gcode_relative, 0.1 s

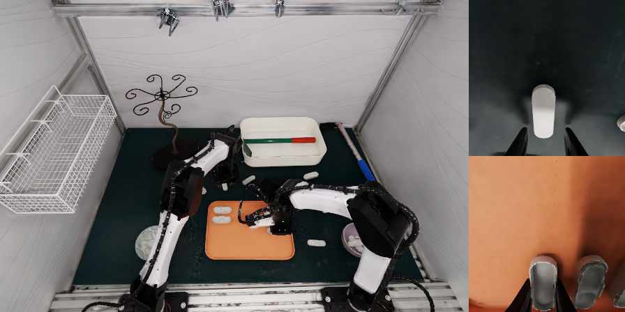R 227 -94 21, 0 -1 -100, 100 -3 1, 23. L 422 90 22, 0 0 -100, 17 -98 0, 38. Camera -142 77 865, 65 -3 -76, -3 -100 1

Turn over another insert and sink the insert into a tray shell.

T1 G91 G1 X0.0 Y0.0 Z0.0 A0.0 B0.0 C0.0 S17.7
T2 G91 G1 X-0.1 Y0.0 Z-0.5 A0.0 B0.0 C0.0 S39.5
